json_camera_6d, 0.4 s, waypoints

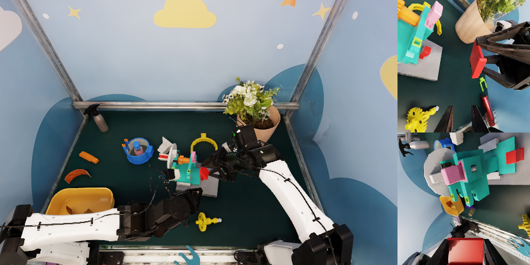R 33 127 743, -75 29 60, 57 73 37, 43. L -8 198 701, 55 -25 80, 70 -39 -60, 24. Camera 898, 0 -63 -77
{"right": {"position": [0.033, 0.127, 0.743], "rotation": [0.333, -0.617, 0.713, 0.573, 0.733, 0.366], "gripper": 0.043}, "left": {"position": [-0.008, 0.198, 0.701], "rotation": [-0.460, -0.887, 0.043, 0.699, -0.391, -0.599], "gripper": 0.024}}

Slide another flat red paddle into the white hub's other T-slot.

{"right": {"position": [0.053, 0.060, 0.721], "rotation": [0.496, -0.665, 0.558, 0.480, 0.746, 0.462], "gripper": 0.000}, "left": {"position": [0.000, 0.167, 0.699], "rotation": [-0.484, -0.859, -0.168, 0.666, -0.237, -0.707], "gripper": 0.025}}
